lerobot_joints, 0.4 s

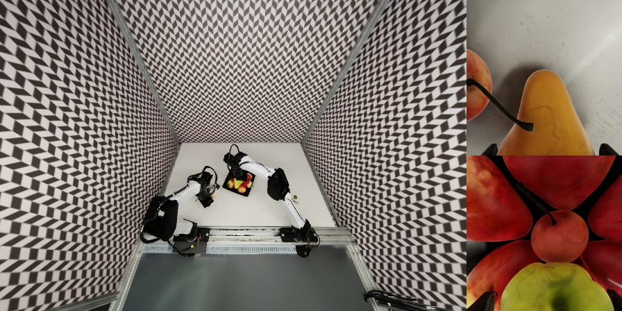R joints 46 136 125 -79 0 54, 317 34 70, 0 -2 -100, -14 -99 2, 74. L joints -17 78 40 -51 -1 31, 188 247 33, 0 0 -100, -76 -66 0, 71. Camera -118 59 882, 63 1 -78, 0 -100 -1
{"right_j1.pos": 46.5, "right_j2.pos": 136.4, "right_j3.pos": 125.1, "right_j4.pos": -78.6, "right_j5.pos": -0.1, "right_j6.pos": 54.3, "right_grip.pos": 81, "left_j1.pos": -17.1, "left_j2.pos": 78.3, "left_j3.pos": 39.7, "left_j4.pos": -51.0, "left_j5.pos": -1.0, "left_j6.pos": 31.2, "left_grip.pos": 77}

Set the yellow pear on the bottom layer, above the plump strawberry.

{"right_j1.pos": 46.2, "right_j2.pos": 135.3, "right_j3.pos": 123.6, "right_j4.pos": -77.8, "right_j5.pos": -0.9, "right_j6.pos": 53.5, "right_grip.pos": 80, "left_j1.pos": -17.2, "left_j2.pos": 78.8, "left_j3.pos": 39.8, "left_j4.pos": -50.4, "left_j5.pos": -1.4, "left_j6.pos": 31.0, "left_grip.pos": 66}
